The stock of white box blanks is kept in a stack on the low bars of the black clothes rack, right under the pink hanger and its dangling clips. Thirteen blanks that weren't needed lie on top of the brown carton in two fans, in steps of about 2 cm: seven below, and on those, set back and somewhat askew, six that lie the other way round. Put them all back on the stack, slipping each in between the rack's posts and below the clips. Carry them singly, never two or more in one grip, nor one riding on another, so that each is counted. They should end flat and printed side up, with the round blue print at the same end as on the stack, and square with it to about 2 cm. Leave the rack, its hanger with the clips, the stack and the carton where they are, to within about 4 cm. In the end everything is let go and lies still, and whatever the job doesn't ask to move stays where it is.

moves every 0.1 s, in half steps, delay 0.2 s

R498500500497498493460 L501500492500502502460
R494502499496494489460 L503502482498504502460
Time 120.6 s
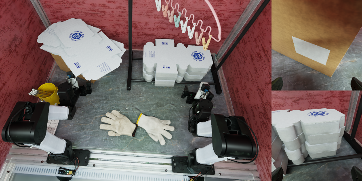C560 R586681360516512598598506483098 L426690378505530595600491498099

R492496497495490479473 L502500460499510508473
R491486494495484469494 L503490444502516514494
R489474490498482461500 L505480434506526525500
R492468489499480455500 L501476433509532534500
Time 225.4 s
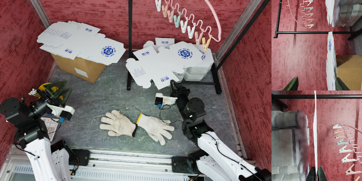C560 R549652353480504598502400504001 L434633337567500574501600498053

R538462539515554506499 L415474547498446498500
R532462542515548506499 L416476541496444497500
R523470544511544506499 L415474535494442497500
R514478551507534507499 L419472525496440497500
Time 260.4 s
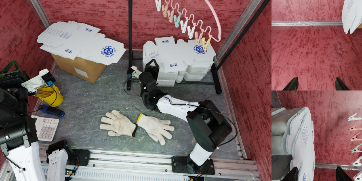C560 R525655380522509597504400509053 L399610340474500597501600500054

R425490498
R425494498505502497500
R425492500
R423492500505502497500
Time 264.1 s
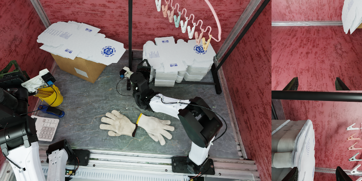C560 R523657381520511597502401511053 L399610340474500597501600500054

R586486494500492512500
R586486494502492512500
R571486489503504507500
R555486485504516501500
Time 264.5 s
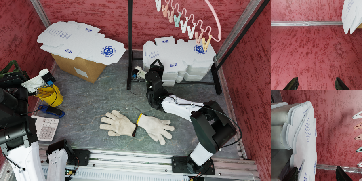C560 R538657382520513597504401513053 L399610340474500597501600500054

R498480486506512501500
R460478485508508501500
R427478490508502501500
R417482497508500501500
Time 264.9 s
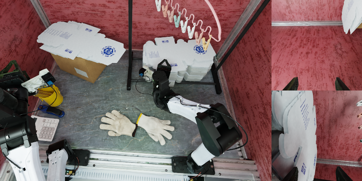C560 R541657380525512596504401511053 L399610340474500597501600500054

R423488498506502501500
R427488498506504501500
R425486498506504501500
R425486498506502499500
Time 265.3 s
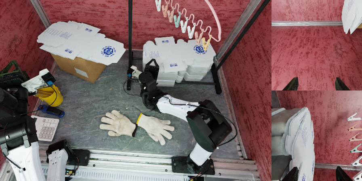C560 R525655380522509597504400509053 L399610340474500597501600500054

R425488498
R425492498505502497500
R423490498
R423492498505502497500
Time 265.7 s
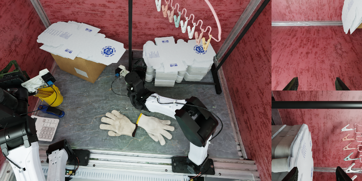C560 R510653381521506598504400505053 L399610340474500597501600500054

R423492498505500497500
R454496499
R460496500
R464492500502502500500
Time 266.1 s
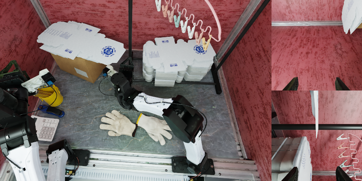C560 R496652380519503598503400502053 L399610340474500597501600500054

R457490503
R470498499
R474504498499500496500
R480506499
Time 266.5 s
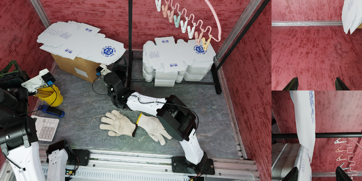C560 R490650381519501598505400500053 L399610340474500597501600500054

R478504500499500496500
R480502499
R486502498
R488502500500500498500
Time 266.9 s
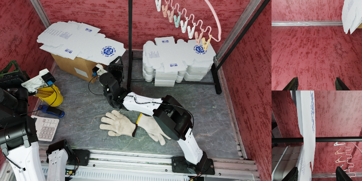C560 R486651381519501598504400500053 L399610340474500597501600500054

R486502500
R482504499
R482500499
R490500498
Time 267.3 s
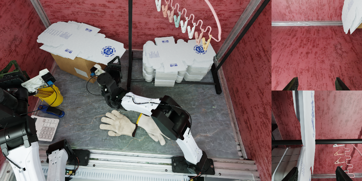C560 R484651381519500598503400500053 L399610340474500597501600500054

R496500499
hold
hold
hold
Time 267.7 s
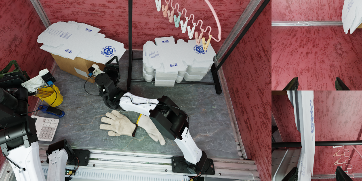C560 R482650381519500598504400499053 L399610340474500597501600500054

hold
hold
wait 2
R530504501498498500500
R561506502
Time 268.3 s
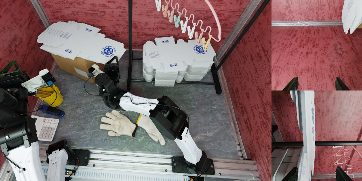C560 R482650381519500598503400500053 L399610340474500597501600500054

R585508499495498503500
R601482502498498510500
R605454503503496519500
R602452498505494521500
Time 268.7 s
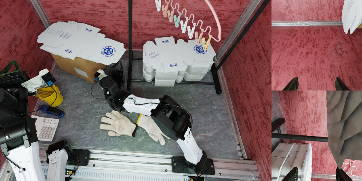C560 R492659381520506598495400507053 L399610340474500597501600500054

R594464497505494519500
R589476498503494517500
R589482498501492516500
R592480496501492516500
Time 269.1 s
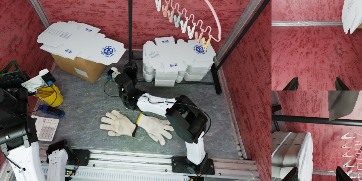C560 R508657381520508598499400508053 L399610340474500597501600500054

R592474495503492517500
R590474496505492517500
R588478496504492515500
R586480496504492515500
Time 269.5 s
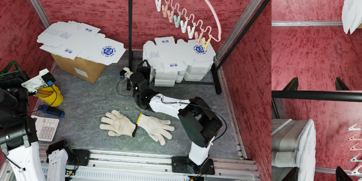C560 R523658381520512597501401512053 L399610340474500597501600500054

R584480493504492515500
R584482493504492515500
R571478489507504509500
R555476485508516503500
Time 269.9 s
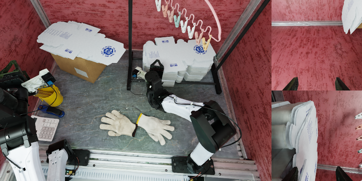C560 R538659382520515597503401515053 L399610340474500597501600500054

R499474484510512502500
R458472485510506502500
R427472490512502502500
R417474497512500504500
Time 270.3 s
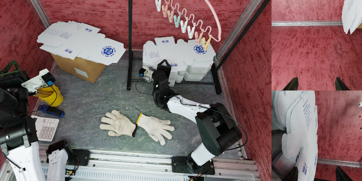C560 R541658380525514596503401513053 L399610340474500597501600500054

R423480498510502502500
R427480498510502502500
R425476498510502502500
R423478498510502504500
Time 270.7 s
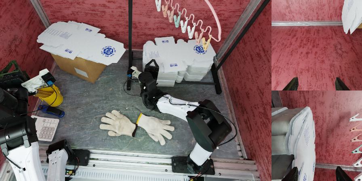C560 R525656380522511597502401510053 L399610340474500597501600500054

R423478498510502504500
R423482498508502501500
R425484498508502499500
R423486498506502499500
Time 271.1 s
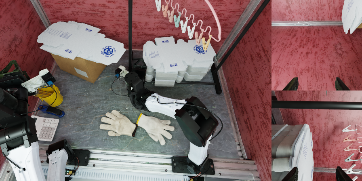C560 R510654381520507598503400506053 L399610340474500597501600500054

R423486498506502501500
R452488498
R460490498504502501500
R466492499
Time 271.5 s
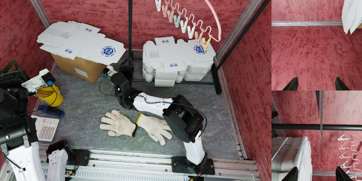C560 R496652381519504598503400503053 L399610340474500597501600500054

R457492501504500499500
R470496499
R474498496
R480494499
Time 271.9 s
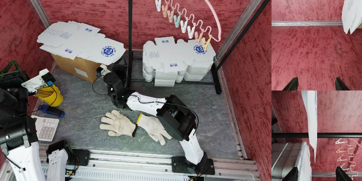C560 R490652381519502598502400502053 L399610340474500597501600500054

R478488500
R478490498504500503500
R484496497
R488500498
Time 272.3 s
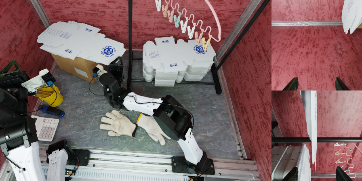C560 R486651381519501598503400501053 L399610340474500597501600500054

R488498500
R484494499
R484494499
R488496498
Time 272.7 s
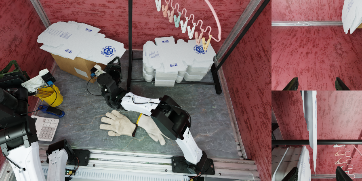C560 R484651381519501598502400500053 L399610340474500597501600500054

R496500497
hold
hold
hold
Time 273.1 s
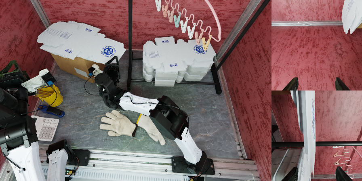C560 R482650381519501598503400500053 L399610340474500597501600500054

R531504499500498502500
R559508499498498502500
R587506500495498503500
R601478502500498510500
R605452503505496519500
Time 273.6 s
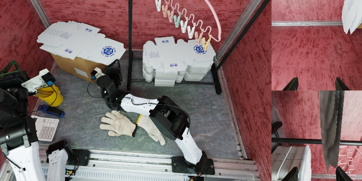C560 R487659380519505598496400506053 L399610340474500597501600500054

R599450500507494521500
R591462498505494521500
R589472498503492519500
R589478500503492517500
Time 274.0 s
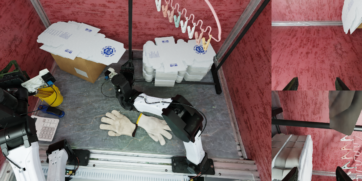C560 R504656381520507598498400508053 L399610340474500597501600500054

R591478498503492517500
R589476498503494517500
R588474496503492517500
R586474496503492517500
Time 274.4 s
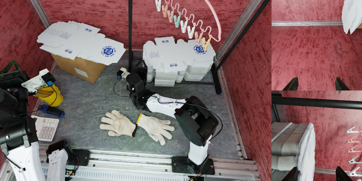C560 R519658381520511597500401511053 L399610340474500597501600500054

R586478496504492515500
R586482496504492515500
R584486495504492513500
R570480491505504509500
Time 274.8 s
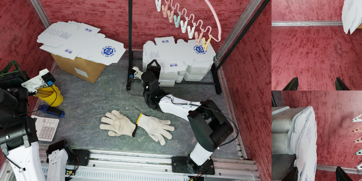C560 R535658381520514597502401514053 L399610340474500597501600500054

R553472486508514503500
R498470486510512502500
R460472485512506502500
R427470490512502502500
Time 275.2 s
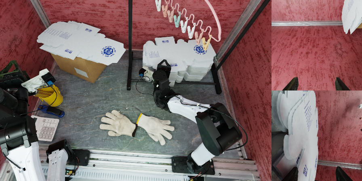C560 R544658381525514596503401514053 L399610340474500597501600500054

R417474499512500504500
R421476501512502504500
R425476500510502504500
R425476498510502504500
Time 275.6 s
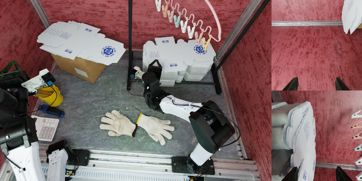C560 R529657380522511597502401511053 L399610340474500597501600500054

R423476498510502502500
R423482498508502501500
R423484500508502499500
R423484500508502499500
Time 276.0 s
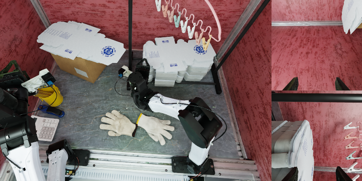C560 R514654380520508598502400507053 L399610340474500597501600500054

R423484500506502501500
R423482500508502501500
R452486498
R460490500
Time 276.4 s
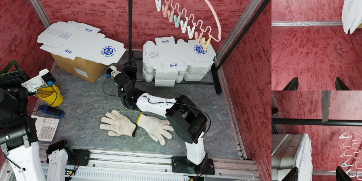C560 R499653381519504598502400504053 L399610340474500597501600500054

R464492500504502501500
R457488501
R470492497
R474494498
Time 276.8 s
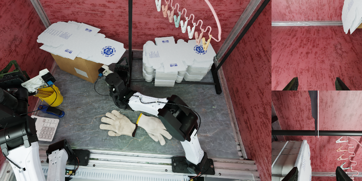C560 R492652381519502598503400502053 L399610340474500597501600500054

R480496501502500500500
R477494502
R478498498
R484498497
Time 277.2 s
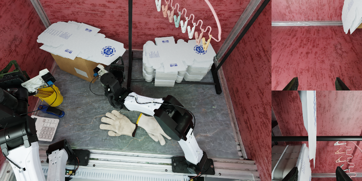C560 R487651381519501598503400501053 L399610340474500597501600500054

R486496500
R488496500502498500500
R484496501
R484498499
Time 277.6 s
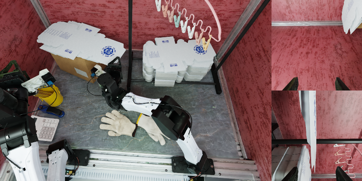C560 R485651381519501598503400500053 L399610340474500597501600500054

R486496500
R492496499
R498496500
hold
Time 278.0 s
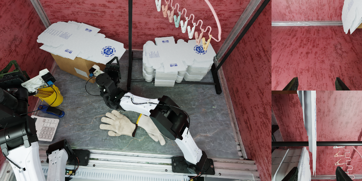C560 R483651381518501598502400500053 L399610340474500597501600500054

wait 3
R528500500
R559504501498500502500
R585506499495500503500
R603488500497498508500
R607462501501498516500
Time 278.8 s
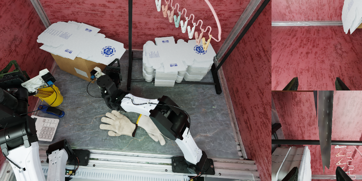C560 R487657380518504598497400504053 L399610340474500597501600500054

R601458500503496517500
R594466497503494517500
R592480496502492514500
R592484496500492514500
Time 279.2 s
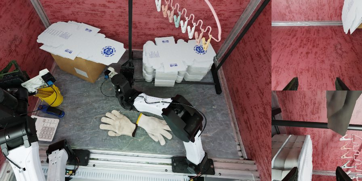C560 R504656381520506598499400507053 L399610340474500597501600500054

R592482496502494514500
R590478496501494516500
R590480496502492514500
R590484496502492514500
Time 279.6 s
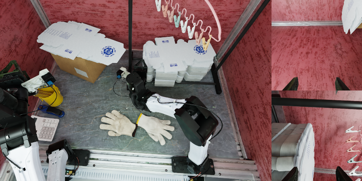C560 R519657381520510597501400510053 L399610340474500597501600500054

R590486494502492512500
R586488494500492512500
R584488493500490512500
R569482489503502509500
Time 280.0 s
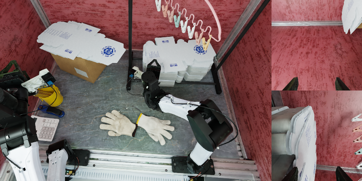C560 R535658382520513597503401513053 L399610340474500597501600500054

R555482483506514503500
R499484484506512501500
R458484483506508501500
R427484488508502501500
